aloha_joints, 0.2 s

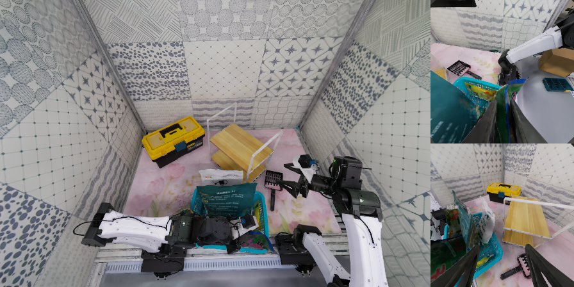R joints -10 43 65 -65 -56 -39, 183 -191 345, 54 75 -39, 81 -58 2, 73. L joints -94 60 48 -15 -10 -8, 9 -51 256, 9 -89 -45, -98 -15 9, 25. Camera -107 66 894, 63 -1 -78, -3 -100 -1
[-1.638, 1.040, 0.840, -0.264, -0.170, -0.146, 0.27, -0.168, 0.749, 1.143, -1.135, -0.978, -0.675, 0.79]

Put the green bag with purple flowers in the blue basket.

[-1.636, 1.042, 0.838, -0.289, -0.177, -0.150, 0.00, -0.168, 0.749, 1.143, -1.135, -0.978, -0.675, 0.80]
